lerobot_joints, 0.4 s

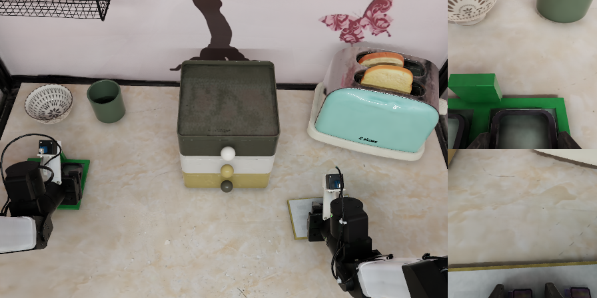R joints 14 102 30 35 8 5, 394 -231 23, 81 5 -59, 7 -100 1, 33. L joints 9 114 45 35 9 5, 470 351 23, 83 -3 -55, -3 -100 1, 49. Camera 5 0 867, 54 -1 -84, 1 -100 2
{"right_j1.pos": 13.9, "right_j2.pos": 101.6, "right_j3.pos": 29.8, "right_j4.pos": 35.5, "right_j5.pos": 8.1, "right_j6.pos": 5.3, "right_grip.pos": 35, "left_j1.pos": 9.4, "left_j2.pos": 114.2, "left_j3.pos": 45.3, "left_j4.pos": 34.9, "left_j5.pos": 9.4, "left_j6.pos": 4.8, "left_grip.pos": 52}

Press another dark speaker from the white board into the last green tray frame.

{"right_j1.pos": 14.1, "right_j2.pos": 101.7, "right_j3.pos": 29.7, "right_j4.pos": 35.7, "right_j5.pos": 8.2, "right_j6.pos": 5.4, "right_grip.pos": 35, "left_j1.pos": 9.3, "left_j2.pos": 114.3, "left_j3.pos": 44.6, "left_j4.pos": 36.4, "left_j5.pos": 9.3, "left_j6.pos": 4.8, "left_grip.pos": 36}
